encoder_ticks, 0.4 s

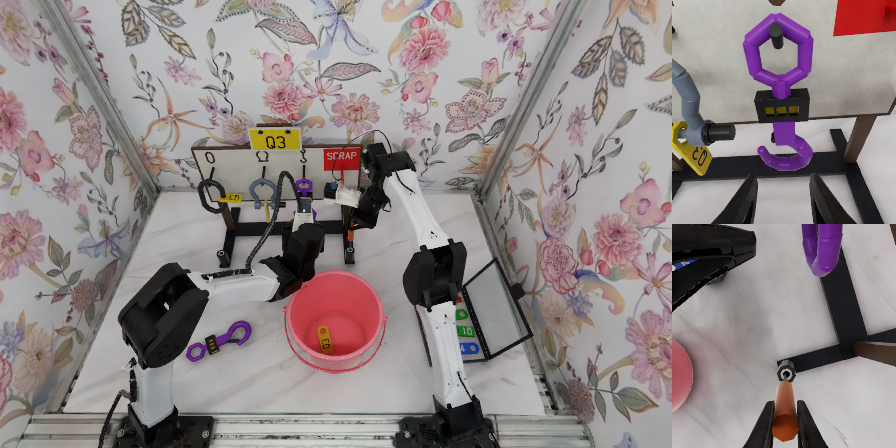R joints 16 140 148 -86 -22 -57, 462 -102 171, 8 42 -90, 97 -24 -3, 17. L joints -45 113 71 21 -45 -11, 458 24 188, 97 5 -23, 3 -100 -7, 40. Camera -130 -55 880, 64 0 -77, 0 -100 1
2235,3636,3731,1066,1794,1395,17,1540,3333,2857,2293,1535,1925,40

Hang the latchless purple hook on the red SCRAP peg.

2235,3636,3731,1066,1794,1395,0,1541,3334,2865,2300,1532,1917,40
